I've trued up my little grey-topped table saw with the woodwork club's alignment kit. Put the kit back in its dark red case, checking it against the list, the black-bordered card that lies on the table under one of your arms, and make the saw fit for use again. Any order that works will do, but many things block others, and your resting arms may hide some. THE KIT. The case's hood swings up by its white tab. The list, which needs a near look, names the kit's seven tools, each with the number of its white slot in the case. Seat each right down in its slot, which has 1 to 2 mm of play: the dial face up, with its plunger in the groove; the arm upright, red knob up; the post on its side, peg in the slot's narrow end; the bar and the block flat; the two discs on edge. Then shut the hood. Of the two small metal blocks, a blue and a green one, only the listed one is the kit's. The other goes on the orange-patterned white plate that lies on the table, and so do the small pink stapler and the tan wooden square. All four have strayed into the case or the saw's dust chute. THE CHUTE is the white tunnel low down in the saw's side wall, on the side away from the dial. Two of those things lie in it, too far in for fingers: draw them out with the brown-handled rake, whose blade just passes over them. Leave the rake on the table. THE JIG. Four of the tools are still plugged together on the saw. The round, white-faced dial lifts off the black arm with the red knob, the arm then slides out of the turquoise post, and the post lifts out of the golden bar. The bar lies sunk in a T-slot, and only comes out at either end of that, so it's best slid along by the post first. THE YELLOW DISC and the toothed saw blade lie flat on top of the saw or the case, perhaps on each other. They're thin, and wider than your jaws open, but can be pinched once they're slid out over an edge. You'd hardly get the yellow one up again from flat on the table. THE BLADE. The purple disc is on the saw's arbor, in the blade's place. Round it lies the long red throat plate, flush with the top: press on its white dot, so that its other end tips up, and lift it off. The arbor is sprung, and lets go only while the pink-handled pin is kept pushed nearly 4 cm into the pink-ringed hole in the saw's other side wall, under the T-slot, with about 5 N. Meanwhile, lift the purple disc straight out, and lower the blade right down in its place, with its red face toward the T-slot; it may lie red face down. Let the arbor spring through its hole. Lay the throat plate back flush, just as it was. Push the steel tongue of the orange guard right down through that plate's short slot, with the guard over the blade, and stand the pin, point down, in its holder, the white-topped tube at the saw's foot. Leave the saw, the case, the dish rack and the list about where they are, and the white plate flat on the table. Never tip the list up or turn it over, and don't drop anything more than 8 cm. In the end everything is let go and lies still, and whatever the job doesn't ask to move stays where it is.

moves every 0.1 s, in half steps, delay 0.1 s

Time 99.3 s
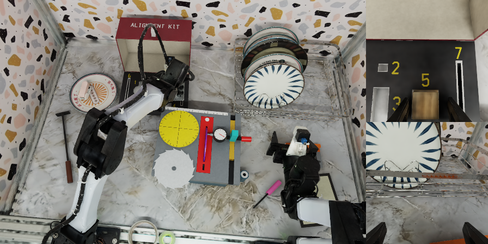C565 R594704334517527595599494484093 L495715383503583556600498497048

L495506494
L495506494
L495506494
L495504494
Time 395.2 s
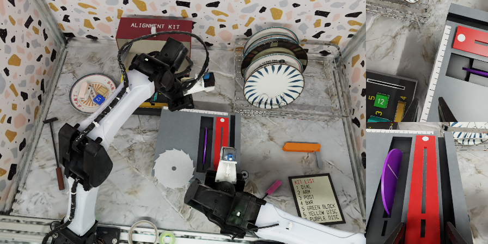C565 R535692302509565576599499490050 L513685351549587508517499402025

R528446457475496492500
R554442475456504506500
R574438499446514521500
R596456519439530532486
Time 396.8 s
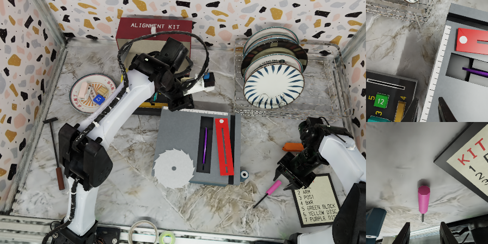C565 R584715294474593474567498426036 L513685351549587508517499402025

R508510523510500497500
R509504527512498497500
R509504527510498497500
R508502525510498495500
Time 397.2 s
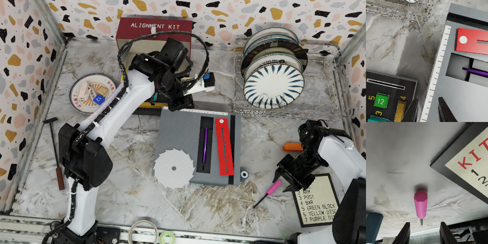C565 R583717293473592473567498425036 L513685351549587508517499402025

R508502525510498495500
R508502523510498495500
R508500519508498495500
R507498515506498495500
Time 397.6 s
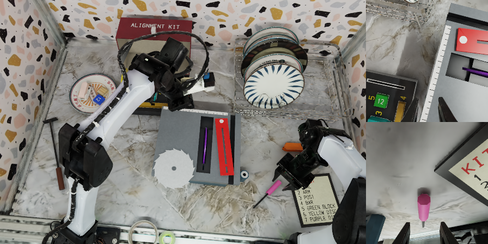C565 R584718295473593475567499425036 L513685351549587508517499402025

R505498512
R505498508
hold
hold
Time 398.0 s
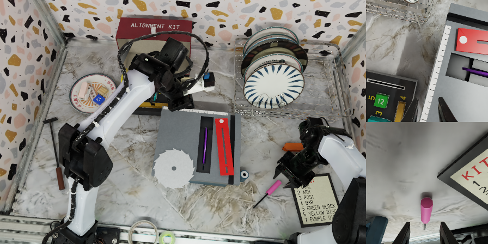C565 R585717296475594477567500426036 L513685351549587508517499402025

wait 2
R496512502502502502500
R492524505506504501500
R490534501
R487538489500504502500
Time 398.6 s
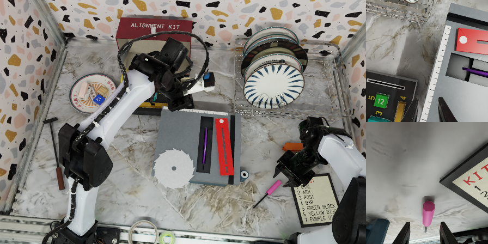C565 R585719298476595479567501426036 L513685351549587508517499402025

R486534481494504503500
R484530477492502503500
R484520479494502503500
R486512483494502503500
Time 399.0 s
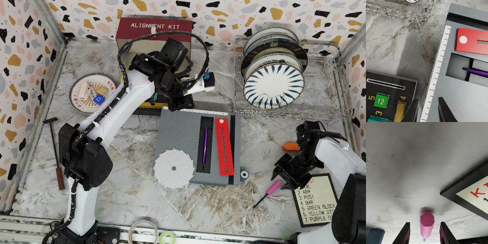C565 R584723296476595479567501426036 L513685351549587508517499402025

R489508487
R489506489
R489506489
R489506487496504502500
R491506489
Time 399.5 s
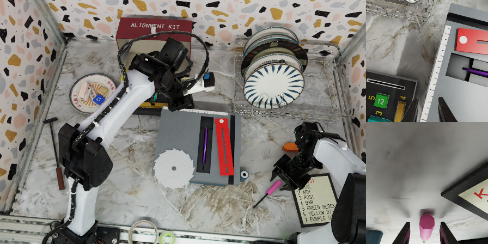C565 R584724296476594478567500426036 L513685351549587508517499402025

R493504491
hold
hold
hold
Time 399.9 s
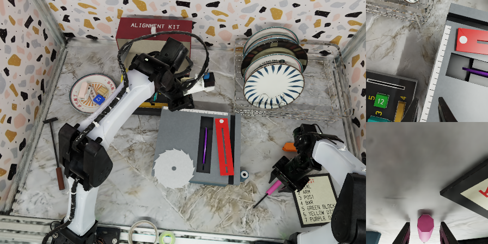C565 R583724294474594477566500425036 L513685351549587508517499402025

R500498500500500500464
R500498500500500500463
R502498500500500500484
R502498500500500500485
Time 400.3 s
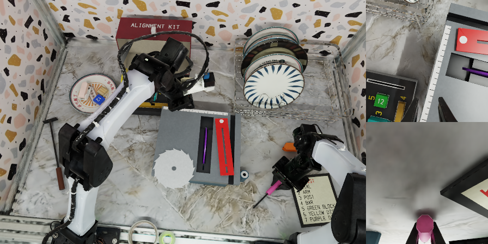C565 R583724294474594477566500425015 L513685351549587508517499402025

R500498500500500500485
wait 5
R499480488496500500490 L501502492495472509500
R498460478490500501490 L503504484489444515500
R498440480488508499490 L514478451491424515500
R499426488490516497490 L531442421499416510500
R507414509495546492490 L537400400512416499500
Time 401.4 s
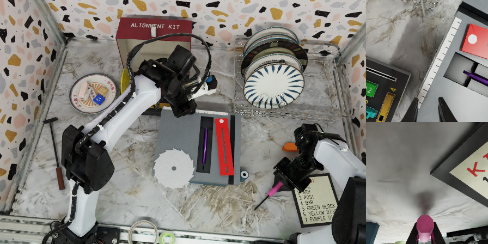C565 R583720292474593474565497424015 L514688346538592512538496408025

R514404521497572486490 L533382399519414490500
R518418561503592486490 L516402408521412484500
R519438595507604487490 L509426421520410480500
R503476624508594495490 L501472446518408480500
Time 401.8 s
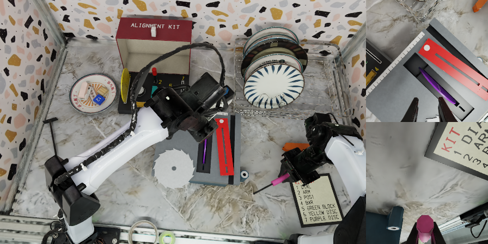C565 R584707298473595485539496408015 L522672325534589530565501424025

R491502643508584501490 L503498468520408478500
R479522639507564507490 L501528490520414480500
R467524627511548509490 L503540506522422482500
R460520606511536511490 L500540518522430482500
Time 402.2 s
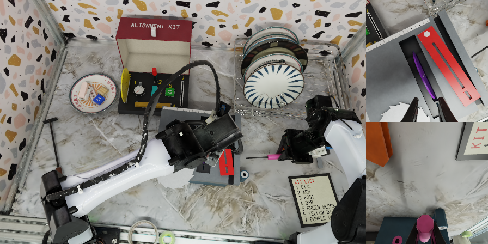C565 R583707316470595496502496400015 L523676315522586545588503452025

R458516592511528511490 L500538522525436484500
R462510564509516507490 L502538518525442486500
R467506539506506503490 L501540510523448488500
R480500526506502501490 L502532498519466492500
